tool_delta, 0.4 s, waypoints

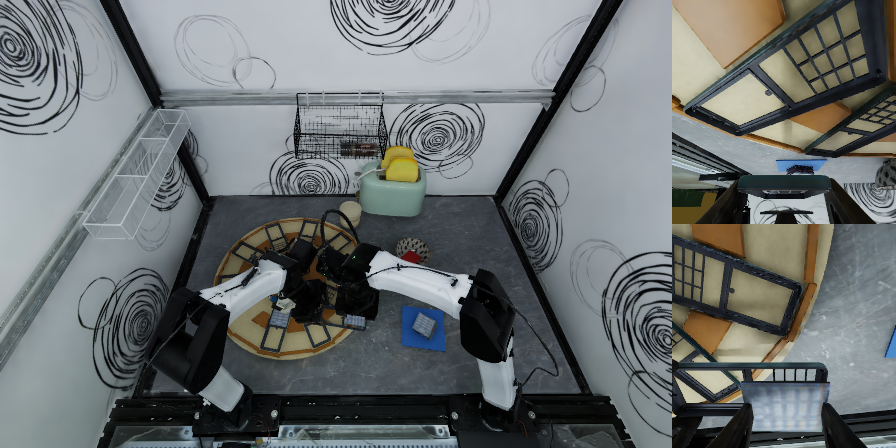R 50 777 338, 0 100 -1, 99 0 -17, 51. L -37 796 351, 47 88 -8, 16 0 99, 53. Camera 885, 0 77 64, 100 0 0

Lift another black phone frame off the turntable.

R497501512500500500495 L500500500500500500489
